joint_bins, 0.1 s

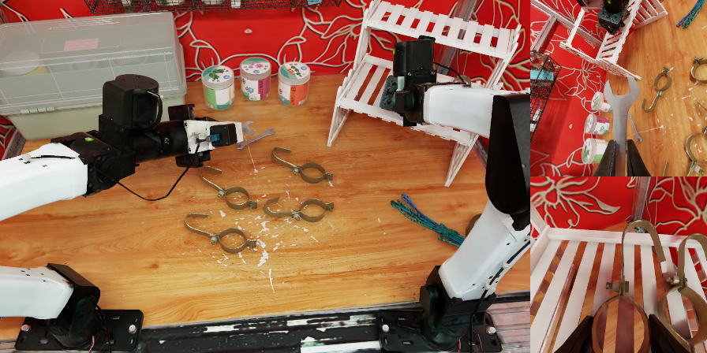R joints 8 91 58 -4 25 16, 448 -317 164, 78 -32 -54, -38 -93 1, 50. L joints -33 62 38 3 18 64, 277 63 219, 58 -74 -34, -62 -12 -78, 10. Camera -254 -4 708, 65 -1 -76, 0 -100 1

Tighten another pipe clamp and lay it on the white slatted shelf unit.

128 130 127 131 128 128 21 128 128 128 128 128 128 0
